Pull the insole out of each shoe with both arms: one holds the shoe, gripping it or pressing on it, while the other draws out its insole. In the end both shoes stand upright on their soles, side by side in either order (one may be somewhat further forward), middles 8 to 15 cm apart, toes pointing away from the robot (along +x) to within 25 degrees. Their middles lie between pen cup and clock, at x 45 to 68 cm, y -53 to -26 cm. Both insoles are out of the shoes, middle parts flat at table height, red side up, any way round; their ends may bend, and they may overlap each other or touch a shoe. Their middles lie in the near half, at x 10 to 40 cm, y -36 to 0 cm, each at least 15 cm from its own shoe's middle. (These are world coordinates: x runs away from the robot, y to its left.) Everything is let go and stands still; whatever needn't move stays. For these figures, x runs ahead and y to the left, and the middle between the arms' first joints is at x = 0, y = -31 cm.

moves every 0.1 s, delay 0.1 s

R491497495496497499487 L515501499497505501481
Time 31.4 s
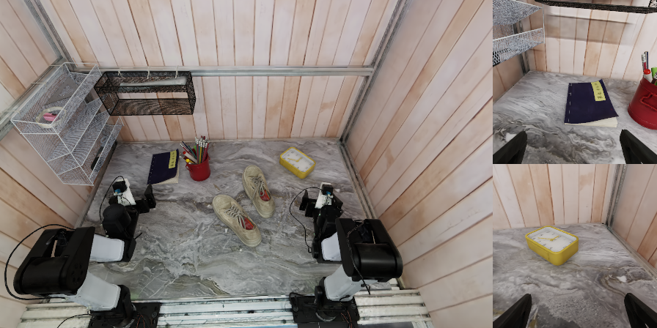C550 R573692377515519597599499485093 L404684378489512599599493512094

R481495490491494498487 L531502498494509503481
R474492487488492497493 L542501497493513504490
R472497485484491496487 L545499497493514505480
R474507485479491494487 L543501498492513506480
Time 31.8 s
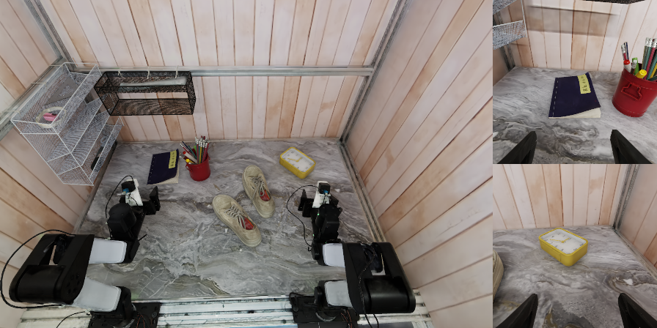C550 R566686375508521597600498492078 L414685377499517599600494502071

R476512483477492494493 L543502499491513506489
R476512482477492493487 L544501499491514506480
R476510481478492493487 L543502498491514506480
R477508481479492493492 L543502498491514506490
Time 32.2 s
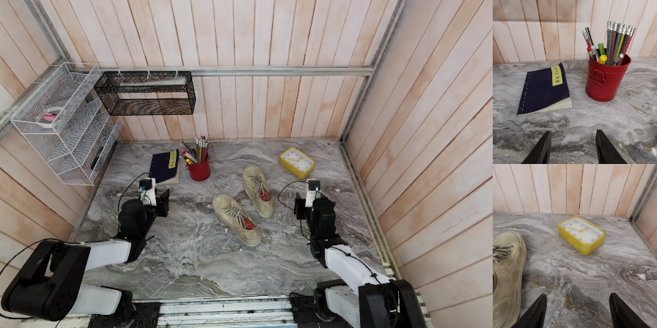C550 R557684371499536593600494504060 L428687376513526596599497487041

R477505480480492493486 L544504496491514506489
R477502480480492493487 L544504495491514506489
R478500480481492493493 L543504495492514506494
R478499480482493493487 L543506495492514506492
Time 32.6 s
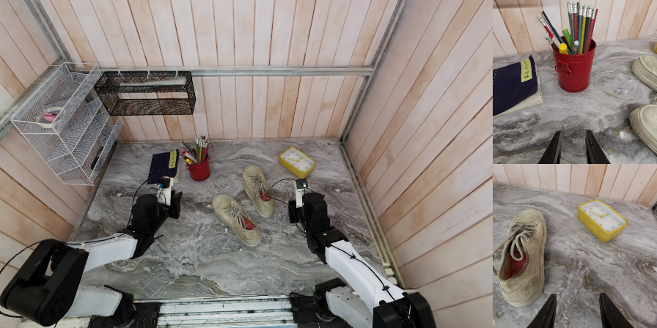C550 R548684366491552585598490516044 L443689374526536590596500473026

R478500480483493494487 L544509494491515506492
R479502481483493494493 L544512493490515506500
R478504481482494494492 L545513492490516506492
R476504482482493494492 L545512492491516506492
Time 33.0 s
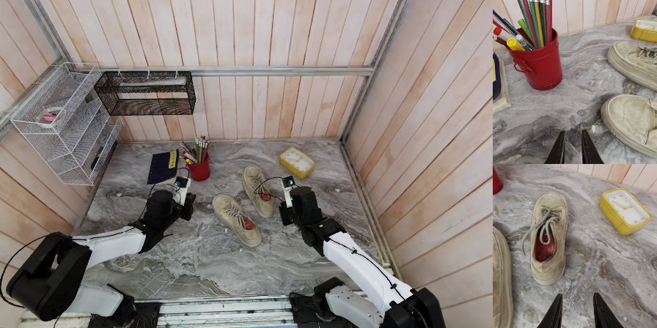C550 R539683361485565575595488529030 L456691373536545582591501459016

R477503483483494495500 L541511492492515505500
R474505482482493495493 L539510492492514504500
R470507481480492495494 L538509492492514504500
R477506484485494496500 L528506495495511503500
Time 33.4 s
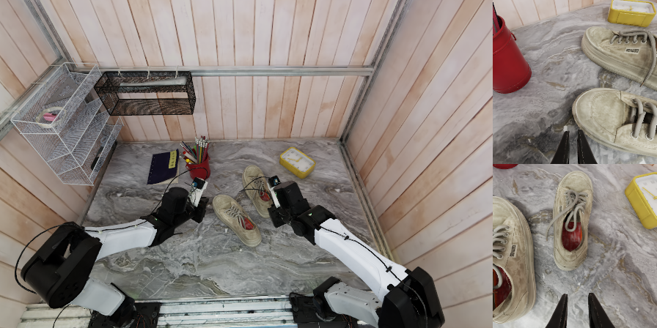C550 R528684356483579559590488542019 L470695370545555570584500446010

R475506483484493496493 L522504495496509502500
R473506481483492496493 L516503496497507502500
R475503486485493497500 L514501498498506502500
R476504485485493497495 L512499499499505501500
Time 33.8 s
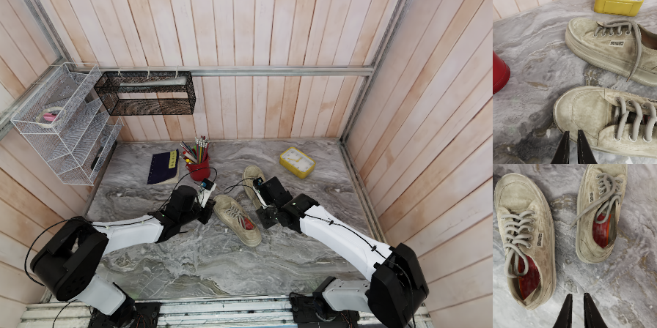C550 R520685353482586547586490550013 L474697369548558565581499441010

R480505484486494497495 L508498500500504500500
R478504485486493497500 L506498500500503500500
R484503487489495498500 L506498501501503500500
R488502488490496498500 L506497501
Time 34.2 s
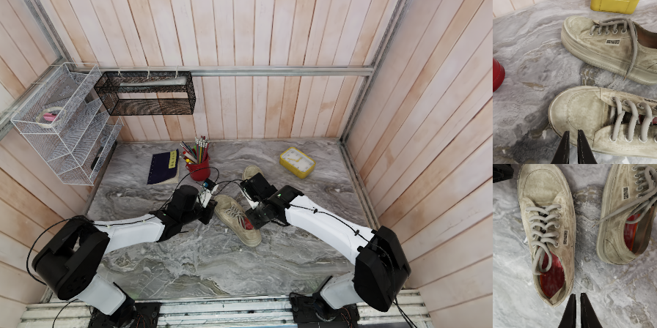C550 R512687350482592535582494557007 L475697369549559564580499440010

R490501489491497499500 L506497501
R489501490492497499500 L505497501
R490501491493497499500 L503498501
R491501491493497499500
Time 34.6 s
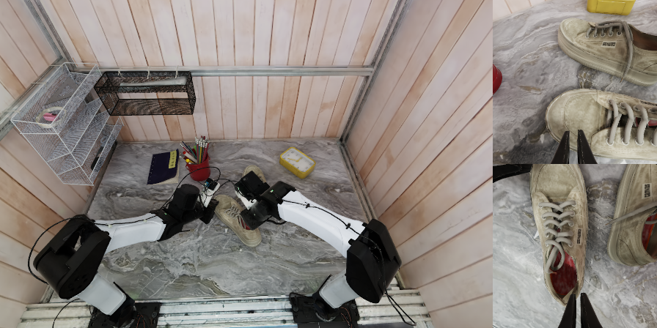C550 R509688348483594528579497561007 L477696369550559563579500438010

R491500492493497499500
R491500492493497498500
R492501492494498498500
R495500493495498499500
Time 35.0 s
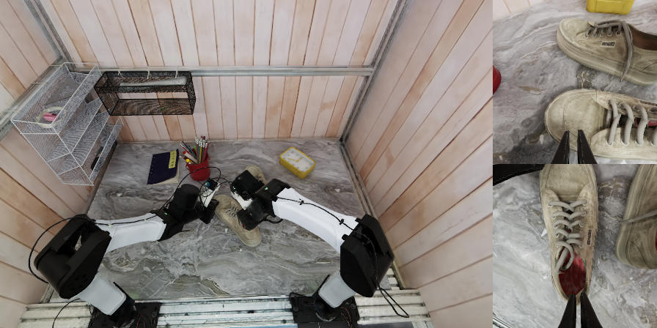C550 R506688347483596523577498563007 L477697369550559563578500438010

R499500494496499499500
R500499495
R499499496
R499499497
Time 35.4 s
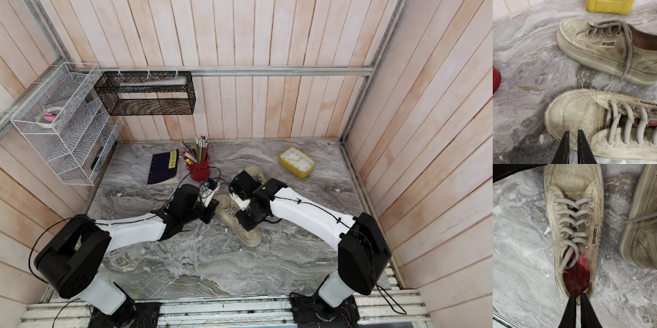C550 R506688346483596522577499564007 L477697369550559563578500438010

R499499497
R500500497
R500500498
hold
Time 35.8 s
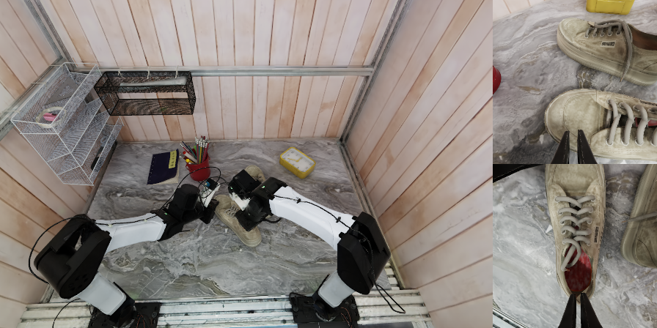C550 R506688345484597520577500564007 L477697369550559563578500438010

hold
hold
R495514502501501500500 L504506502
R491529503501502500500 L507513504500501500500
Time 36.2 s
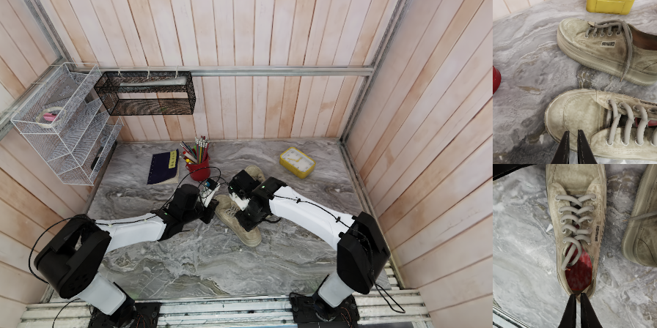C550 R506688345484597520577500564007 L477697369550559563578500438010

R491530503 L507512504
R494536506 L507513504
R493535511502502501500 L508511505501501499500
R493532513503502502500 L505515500498501501500
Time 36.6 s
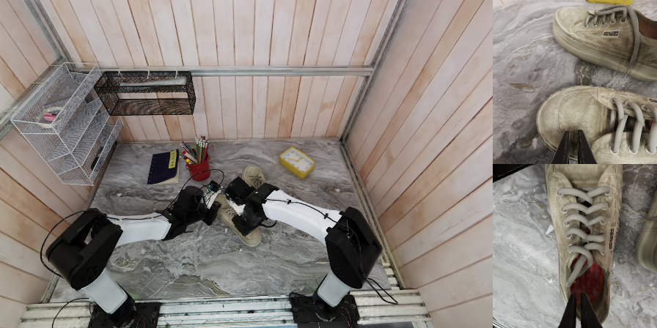C550 R503698345485597518577500563007 L479703370550561562578500437010

R493528513502501502500 L499519495496501503500
R496519511502501501515 L494527489492500506500
R499515508501501500515 L490534485490500508500
R500514506501501500527 L490534485490500507500
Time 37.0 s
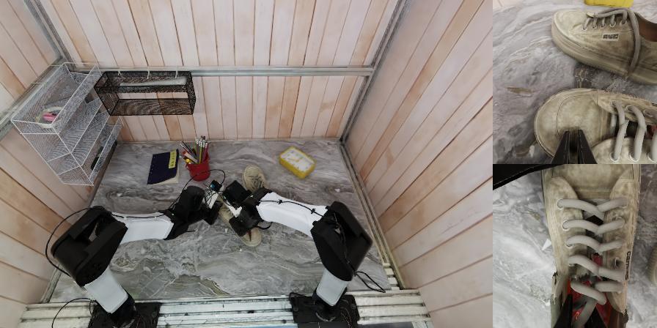C550 R500704348483597519578501563020 L480703371551560562578500437010

R500514506501501500519 L491533485490500507500
R500516507501501500510 L491533485490500507500
R499518507 L491533485490500507500
R504522501498500498500 L490533485490500507500
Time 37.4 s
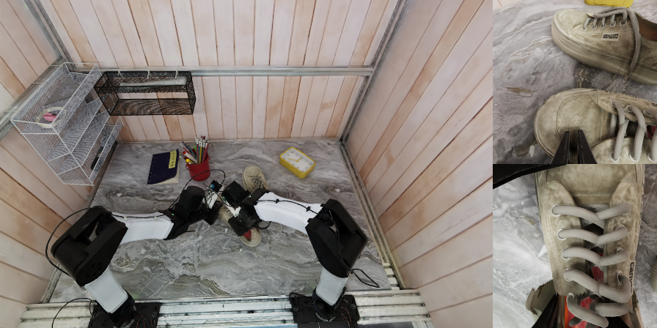C550 R499707350484597520578500562038 L480703371551560562578500437010

R508526494496500496500 L490533485490500507500
R513528488494499494500 L491533485490500507500
R517530482491499493500 L491533485490500507500
R517529482491499493500 L491533485490500507500
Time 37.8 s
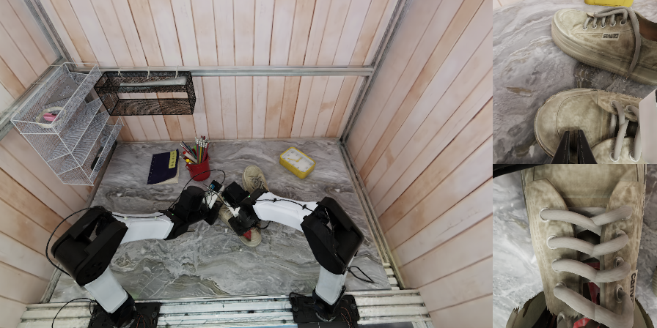C550 R500708351485597520579499562038 L480703371551560562578500437010

R517529482491499493500 L490533485490500507500
R517529482491499493481 L491532485490500507500
R517530482491499493481 L491532485490500507500
R515530480490499494469 L490533485490500507500
R512530477489498495479 L490532485490500507500
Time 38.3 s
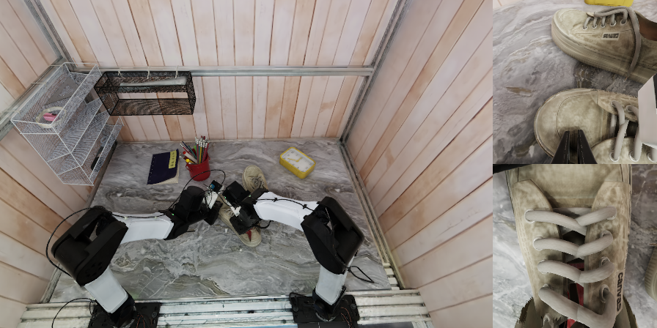C550 R501708352487597522580496560010 L480703371551560562578500437010

R511530476489498495491 L490532485490500507500
R512531475488497494491 L490532485490500507500
R506524481491497497491 L490532485490500507500
R501518486494497499491 L490532485490500507500
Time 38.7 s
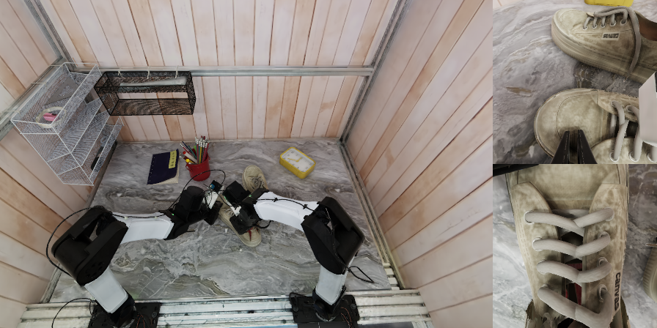C550 R501708352487597522580496560010 L480703371551560562578500437010

R501518486494497499491 L490532485490500507500
R500512488495497500491 L490532485490500507500
R498506489495497501491 L490532485490500507500
R497502490496497501491 L490532485490500507500
R497499491496497502491 L490533485490500507500
R496497492497497502491 L490533485490500507500
R497495493498498502491 L490533485490500507500
R497492495 L490533485490500508500
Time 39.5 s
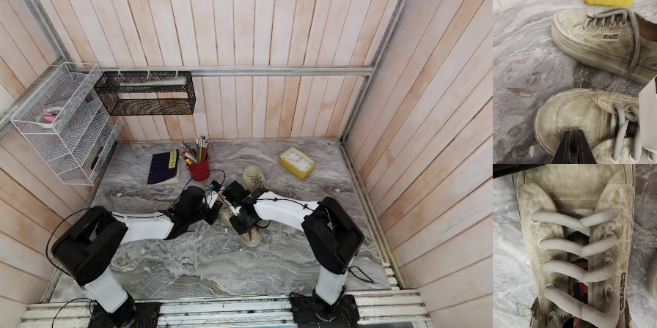C550 R501708352486597521579498561010 L480703371551559562578500437010

R496490496 L490533485490500508500
R496488497500498502491 L490533485490500508500
R496490497500498502491 L490533485490500508500
R497493497500498503491 L490533485490500508500
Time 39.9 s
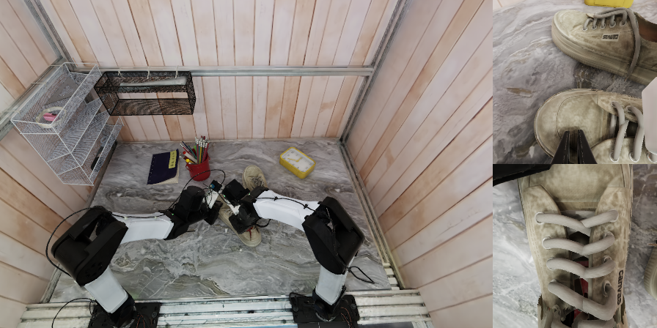C550 R500707352487597520579498561010 L480703371551559562578500437010

R497493497500498503491 L490533485490500508500
R497493497500498503491 L490533485490500508500
R497493497500498503491 L490533485490500508500
R497493497500498503491 L490533485490500508500
R497493497500498503491 L490533485490500508500
R497495497 L490533485490500508500
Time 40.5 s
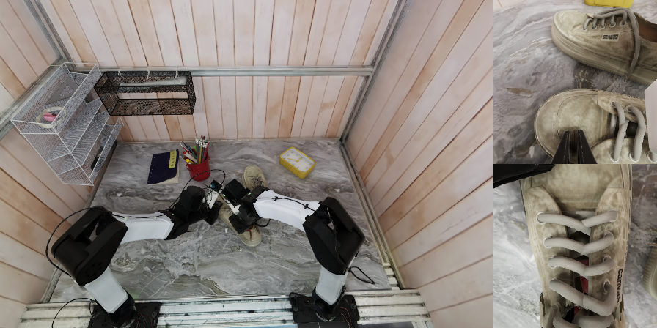C550 R500705352486597521579499561010 L480703371551559562578500437010

R497498498 L490533485490500508500
R499501498 L490533485490500508500
R499502498 L490534484490500508500
R499502498 L490534484490500508500
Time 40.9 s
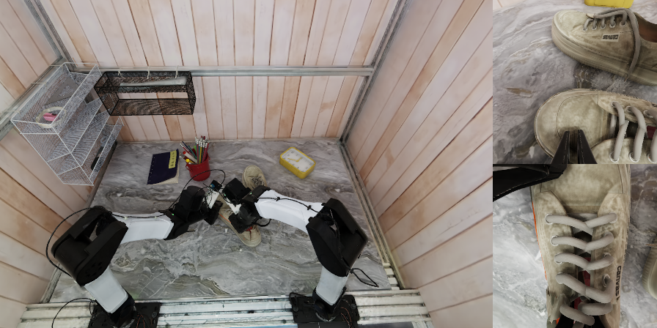C550 R500704351484597521578500562010 L480703371551559562578500437010

R499502499 L490533484490500508500
R499502499 L490533484490500508500
R499502499 L490533484490500508500
R499502499 L490534484490500508500
R499502498 L490534484490500508500
R500487498 L490533485490500508500
R501472497 L490533485490500508500
R501466497 L490533485490500508500
R504457493 L490533484490500508500
R507452491 L490534484489500508500
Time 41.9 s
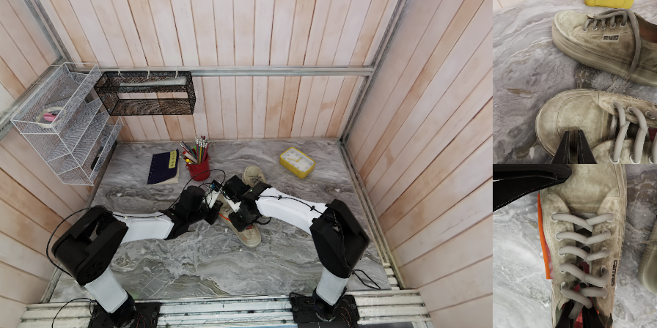C550 R500699351484597519578501562010 L480703371551559563578500437010

R507455491 L489534483489501508500
R512452484 L487534484489500508500
R514451483505500502491 L485532486490499508500
R514459486504501501491 L485532486490499508500
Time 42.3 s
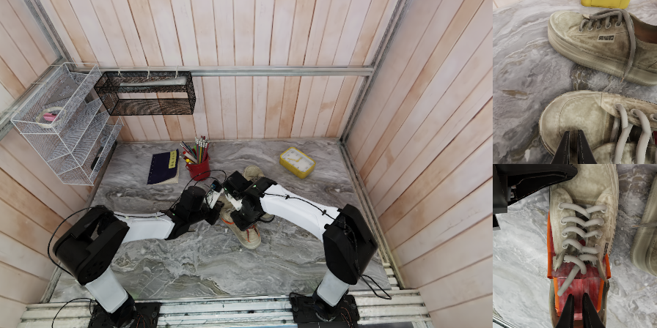C550 R503689346484597518578501563010 L481703371552559562577499436010

R517467480503501500491 L484532487490499508500
R521473474 L483532488490499508500
R525477470 L482532488490499508500
R530481465 L482532488490499508500
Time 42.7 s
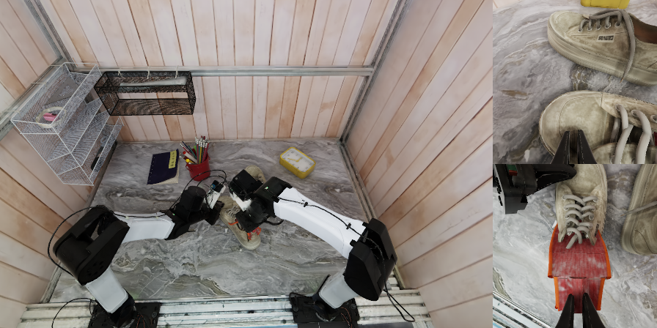C550 R507681341482596521578501562010 L481703371553559561576499436010

R533486463499501497491 L481532489490499509500
R537492463498502495491 L480532490491499509500
R533492462498500495491 L480532490491498509500
R530491463499499495491 L479532490491498509500
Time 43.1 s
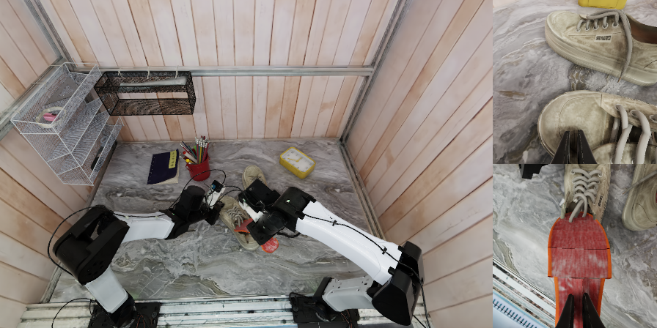C550 R515675327479596520576503564010 L481703371554559560575498434010

R524493469500499495491 L479532490491497509500
R512494471501494494491 L479532490491497509500
R502494473502489493491 L479532490491497510500
R500496483502491493491 L479532490491497510500
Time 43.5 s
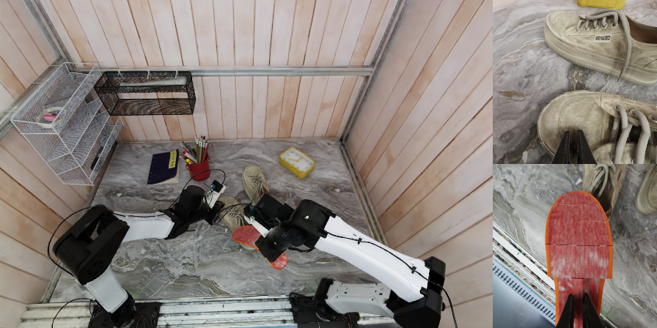C550 R517672314476596515568505574010 L481703370555559560575498434010

R492494493504490495491 L481523491491497510500
R484493501505488496491 L484513493491497510500
R476494507506483497491 L488498495491497509500
R472496512506481497491 L491485497492497509500
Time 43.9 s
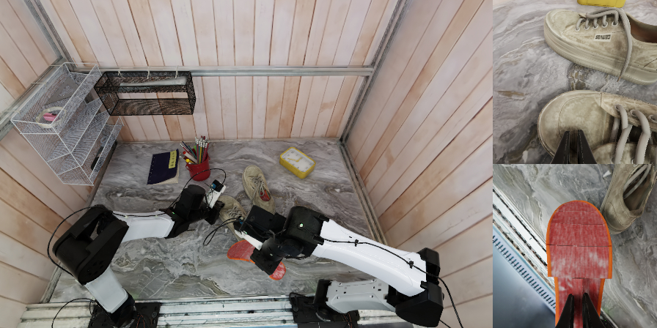C550 R513671308476597510557505582010 L482703370554561558575497434010

R476496516506484498491 L491480498494497507500
R470496518507483500491 L499473511499498504500
R466497520507482500491 L509466522502501500500
R472497519507486500491 L512464524505502498500
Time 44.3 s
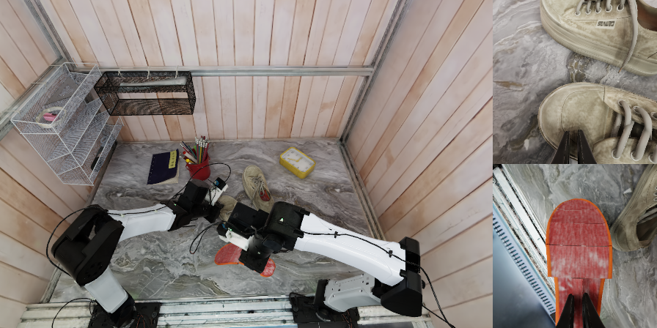C550 R505671309476597505542506591010 L481701370548570552575497434010

R469500523507491500491 L515474531506504497500
R467501525507495500491 L516488532504507497500
R461502529507497500491 L521492537504509496500
R465503528506499500491 L525488540506510495500
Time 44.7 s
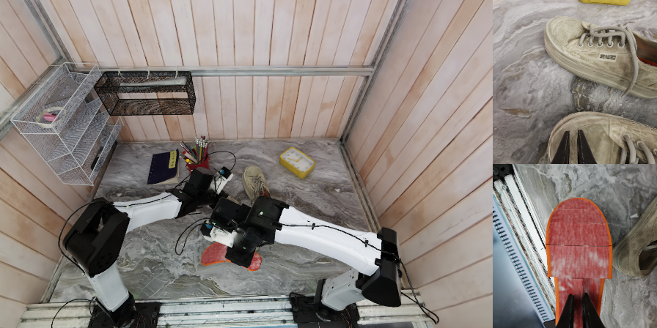C550 R495672312475597503532505595010 L486698379550569552573498432010

R472502525506500500491 L527482541507511494500
R478500523506501500491 L528478541508511493500
R485498520506501499491 L526479539507511493500
R492499518506502499491 L523481534506510494500
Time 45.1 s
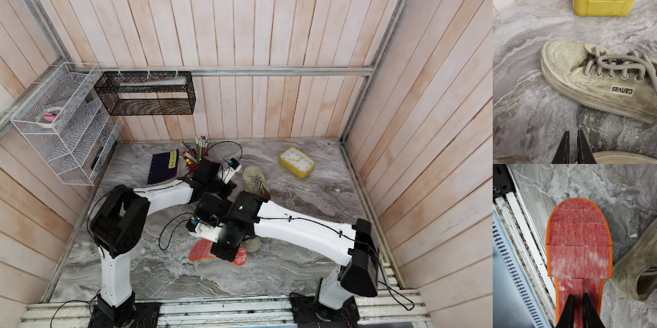C550 R485674316474596502530506595010 L495699394557566549566498425010

R497500515506502498491 L520483528506509495500
R500499514506502498491 L516483523505508495500
R500499514506502498491 L513483519505507495500
R500499514506502498491 L508483514504505496500
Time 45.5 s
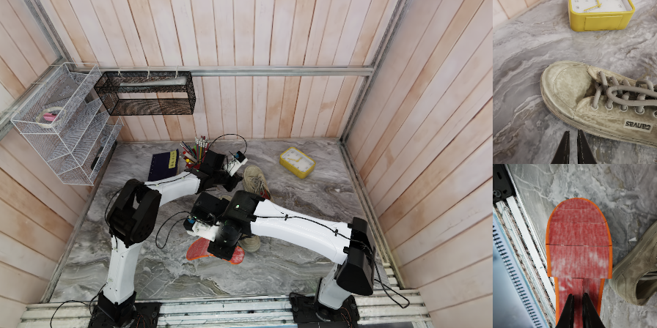C550 R484674316474596503530506595010 L500700400561564546561498421010

R500500514506502498491 L507482513504505496500
R501501511505501498491 L506482512504504496500
R501501508503501499491 L507482514505504496500
R501500505 L506483513505503496500
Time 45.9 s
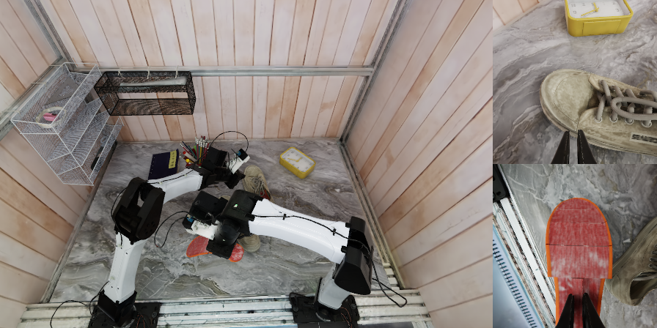C550 R484674318475597506530502595010 L502700403564563544559497419010

R500499503 L506483514505503496500
L506482514504503496500
L505482513504503496500
L503481510504503496500
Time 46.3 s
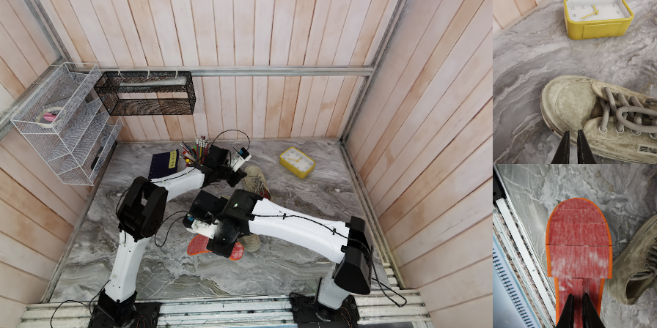C550 R484674319475597508531501595010 L504700406565563543557498418010

L501482507504502496500
L501483506504502497500
L501483506504501497500
L501482507504501497500
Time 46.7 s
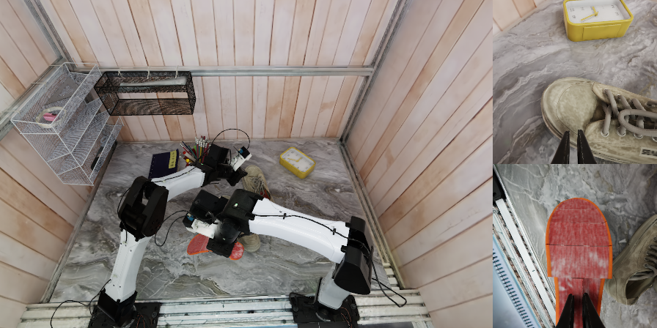C550 R484674319475597508531501595010 L504700406565563542556497417010

L501483506504501497500
L501486505504501497500
L501490502503500498500
L502491501
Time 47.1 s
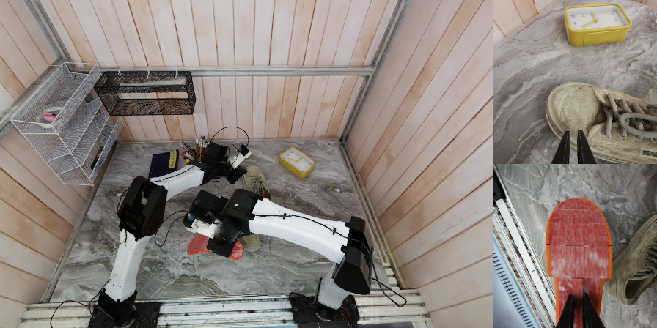C550 R484674319475597508531501595010 L504698407567561543555498417010

L501493501
L501494500
L501495499
L500496499
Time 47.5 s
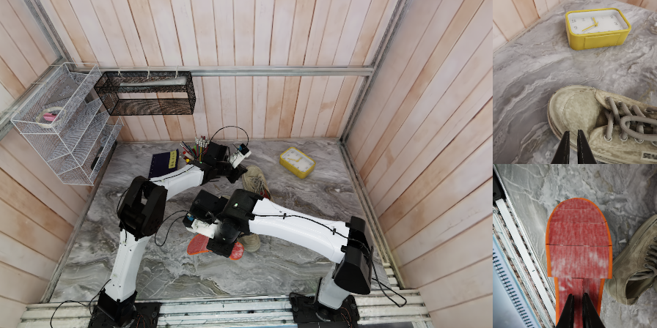C550 R484674319475597508531501595010 L504697408567559544555499417010

L499497499
L499497499
L499498498
L499497498
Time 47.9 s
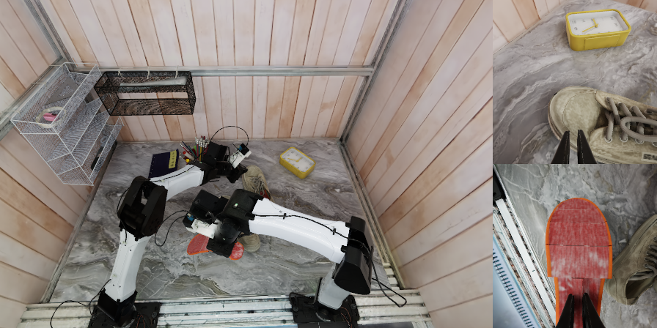C550 R484674319475597508531501595010 L504697408567559544555499417010

L499497499
L500496501
L500497501
hold
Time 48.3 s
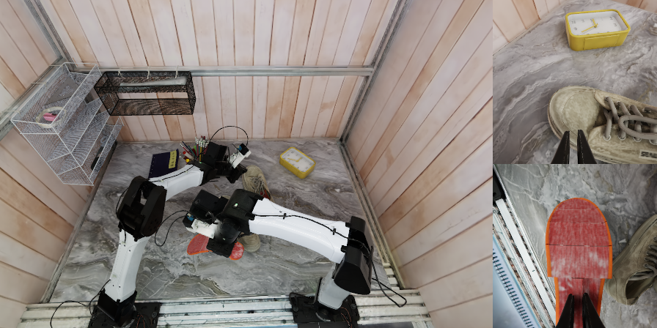C550 R484674319475597508531501595010 L504696408568559544555499417010

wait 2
R503515497500499500491
R505529495500498500491
R509543492500497499491
R506529494501497501491
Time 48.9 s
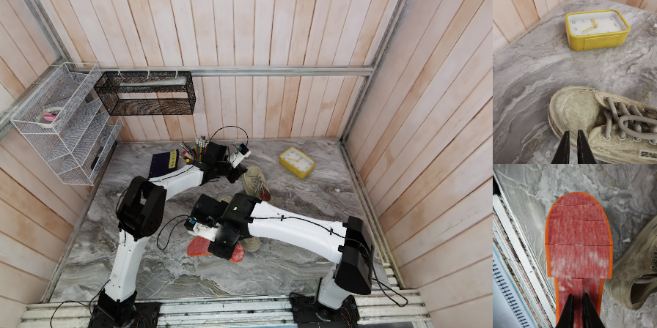C550 R486683318479598506531501595010 L504696408567559544555499417010

R504523495502497504491
R505523496503497506491
R511532494502497504491
R508524495501498503491
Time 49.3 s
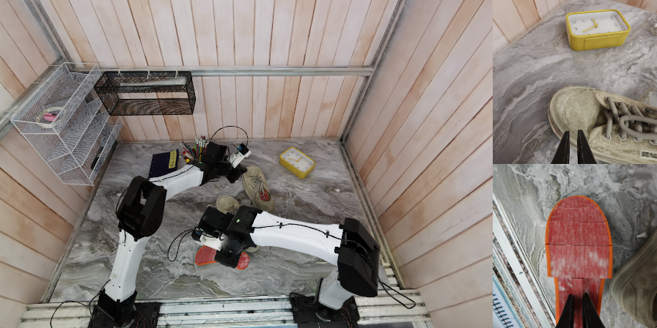C550 R489691317478597506529500596010 L504696408567559544556499417010

R507524497501498504491
R507526497502499505491
R513535495501499504491
R509524495501499503491
